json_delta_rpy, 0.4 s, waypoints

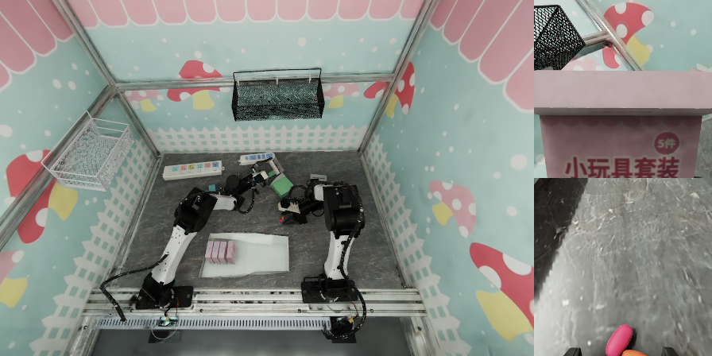R 297 -164 22, -8 78 -62, 100 8 -3, 43. L 466 -123 181, 35 -87 36, -61 -50 -62, 65. Camera -152 -93 922, 60 0 -80, -3 -100 -2

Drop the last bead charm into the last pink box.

{"right": {"position": {"x": 3.7, "y": 1.4, "z": -11.8}, "rotation": {"roll": -0.5, "pitch": -0.9, "yaw": -0.3}}, "left": {"position": {"x": -0.1, "y": 0.0, "z": 0.1}, "rotation": {"roll": 0.0, "pitch": -0.1, "yaw": 0.0}, "grip": 0.65}}
